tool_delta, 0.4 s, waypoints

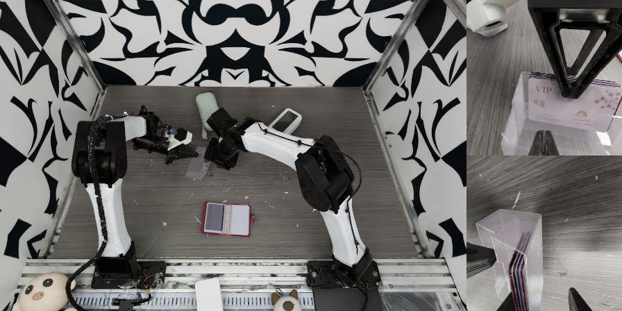R -62 778 438, -42 90 10, 87 43 -23, 41. L -128 787 472, 91 41 -6, -8 1 -100, 0. Camera 839, 1 86 51, 100 -1 0

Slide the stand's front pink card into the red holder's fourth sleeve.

R500500496499500501499 L473506505497489498500
